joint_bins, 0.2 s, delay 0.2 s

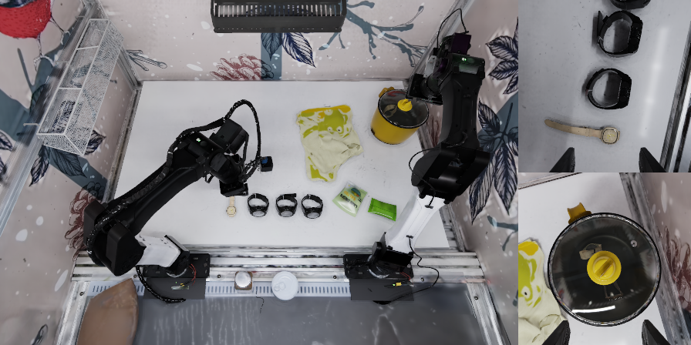R joints -15 115 123 -69 1 0, 469 -434 235, 46 -13 -88, -27 -96 0, 55. L joints -38 77 69 -65 15 41, 195 99 171, 5 -35 -94, -99 -17 1, 47. Camera -154 45 931, 46 1 -89, 1 -100 -1

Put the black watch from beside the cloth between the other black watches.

done
